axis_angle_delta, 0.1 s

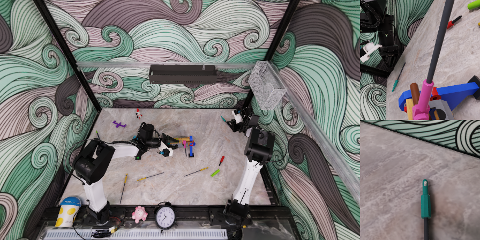R 569 -418 59, 78 40 -48, 45 -89 0, 32. L 331 -41 144, 9 -96 -27, -51 19 -84, 36. Camera -134 -53 896, 65 -1 -76, 0 -100 1

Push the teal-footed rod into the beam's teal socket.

right position: 0.3 -0.6 -0.4; rotation: -0.39 0.26 -0.88 0.8; gripper: 3.4
left rotation: 0.69 0.70 0.19 0.1; gripper: 3.6
